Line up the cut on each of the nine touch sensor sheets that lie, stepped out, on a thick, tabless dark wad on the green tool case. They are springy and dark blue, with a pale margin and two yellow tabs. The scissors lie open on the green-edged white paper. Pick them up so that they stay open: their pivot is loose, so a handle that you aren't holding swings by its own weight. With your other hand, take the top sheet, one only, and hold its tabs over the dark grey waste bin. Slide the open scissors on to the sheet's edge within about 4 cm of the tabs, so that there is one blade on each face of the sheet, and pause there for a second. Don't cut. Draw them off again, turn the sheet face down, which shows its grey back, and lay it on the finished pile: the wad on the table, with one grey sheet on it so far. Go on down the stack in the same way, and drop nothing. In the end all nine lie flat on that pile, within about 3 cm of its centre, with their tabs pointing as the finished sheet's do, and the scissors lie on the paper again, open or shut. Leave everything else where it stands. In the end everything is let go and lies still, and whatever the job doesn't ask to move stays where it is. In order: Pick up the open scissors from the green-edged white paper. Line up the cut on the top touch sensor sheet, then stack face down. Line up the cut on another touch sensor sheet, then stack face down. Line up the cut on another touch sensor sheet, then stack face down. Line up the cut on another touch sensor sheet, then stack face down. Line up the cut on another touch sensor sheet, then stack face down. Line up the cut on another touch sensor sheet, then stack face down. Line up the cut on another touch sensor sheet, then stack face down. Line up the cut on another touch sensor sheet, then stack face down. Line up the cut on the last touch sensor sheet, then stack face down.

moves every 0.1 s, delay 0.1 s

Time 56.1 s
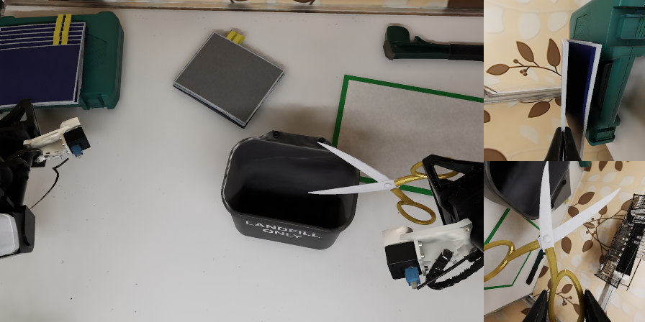C566 R549652312466551579465415540035 L403698366497519598500598481002

L541441485499519498499
L557439475501527498499
L569454462501533498499
L574469455500536498499
L577486448499538498499
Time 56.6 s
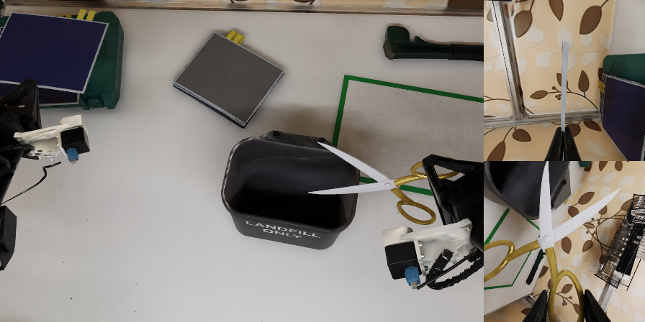C566 R549652312466551579465415540035 L419669357523509597496600491002

L577495444499540497499
L575500444500539497499
L572501444500537497499
L571501449500532496499
L570501453500527496499
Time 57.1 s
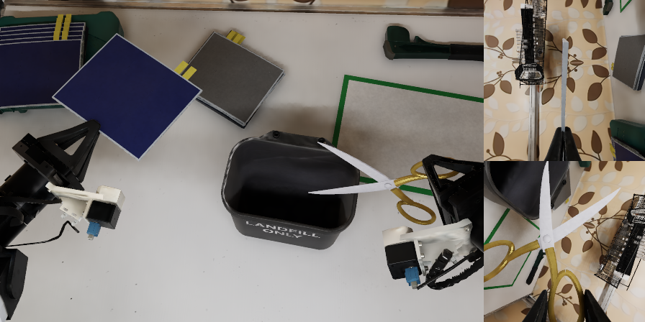C566 R549652312466551579465415540035 L448663334566503575496600500002

R498498505502504500490 L564503464498519496499
R497496510503507500490 L555503474498512497499
R480495515504507500490 L538502487498505498499
R466496519504507500490 L524503494498501499499
R457498519503504500490 L509503502497498499499
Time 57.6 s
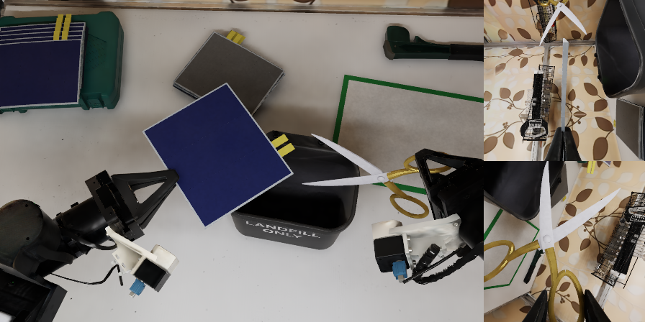C566 R544651314468550580465415539035 L473663317586500551499600502002

R459497518503504500490 L501504507497496499499
R471495514503503500490 L499504508497496499499
R480493508503502500490 L499504507497497499499
R491492504503502501490 L499504506497498499499
R496493503503502501490 L499504505497498500499
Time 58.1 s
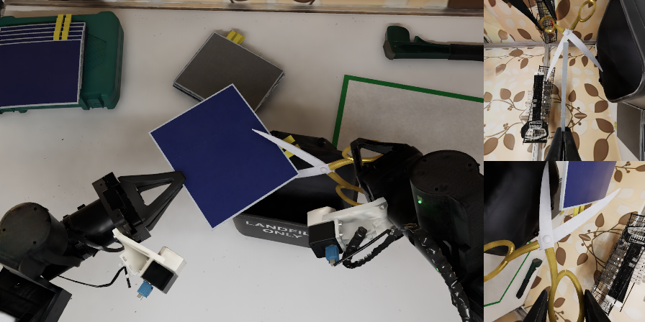C566 R528653319467552579462416539035 L475663317585500552499600502002

R499496502 L499504504497498500499
R499497502 L499502503
R499497501 L500501502
R499498501
R498498500
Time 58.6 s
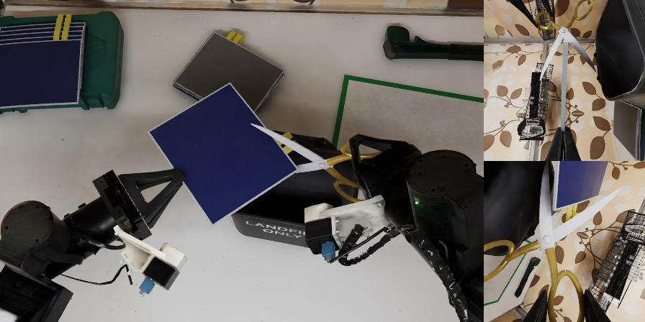C566 R528652319468551580462416538035 L474664318584501554499600500002

hold
hold
hold
hold
L500497500
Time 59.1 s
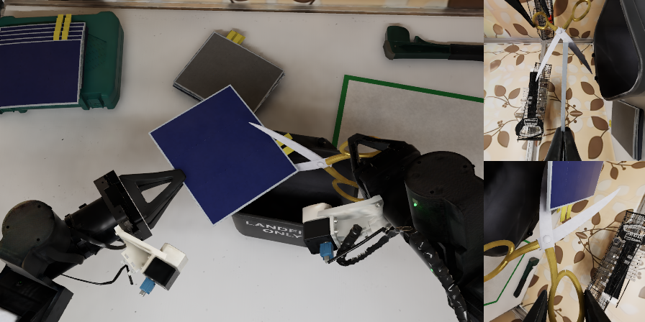C566 R528652319468550580463415538035 L474664318584502554499600499002

L500497500
L500497500
L500497500
L500497500
L500498500
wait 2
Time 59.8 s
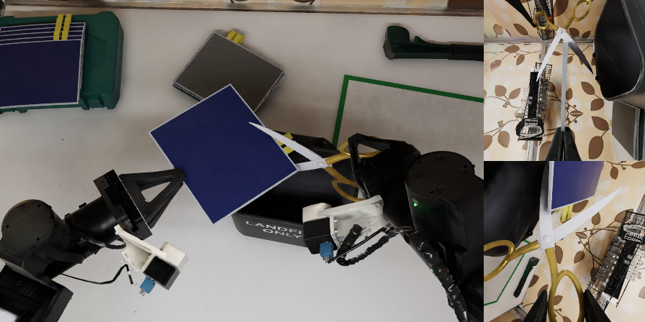C566 R528652319468550580463415538035 L474664318584502554499600499002

hold
R508504492497495500490
R516508484495491500490
R536508477495491501490
R550509471495492501490
R547512476496496500490 L497498506491498492499
R535515483495498498490 L495496511481496484499
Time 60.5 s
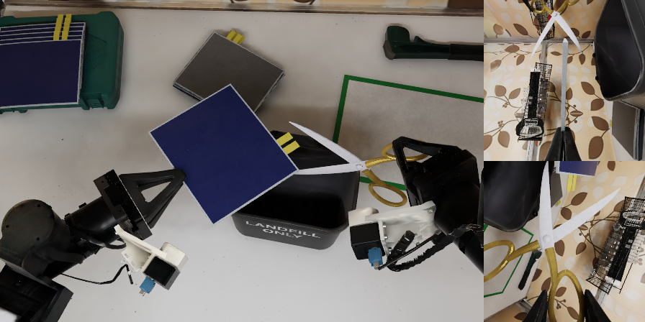C566 R543648316468548582468413538035 L474664318584502554499600498002

R512518489494495498490 L490496524465492470499
R500520492493494498490 L485497536453488460499
R495517493494494499490 L482499546445486452499
R495516494495495499490 L481500549443485447499
R497515495495495499490 L485503548443485443499
